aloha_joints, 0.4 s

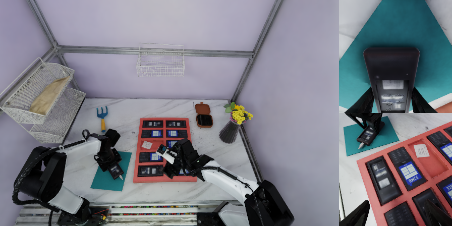R joints 39 74 39 -14 -20 -22, 226 -47 106, 26 65 -72, 92 -38 -1, 81. L joints -16 92 49 -49 -1 -59, 233 236 21, -2 1 -100, 68 -73 -2, 55. Camera -98 -54 862, 65 0 -76, 3 -100 3
[-0.273, 1.598, 0.851, -0.847, -0.010, -1.029, 0.58, 0.673, 1.296, 0.688, -0.242, -0.343, -0.376, 0.86]

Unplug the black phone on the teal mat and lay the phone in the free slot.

[-0.334, 1.467, 0.783, -0.900, -0.009, -1.090, 0.42, 0.673, 1.296, 0.688, -0.242, -0.343, -0.376, 0.84]
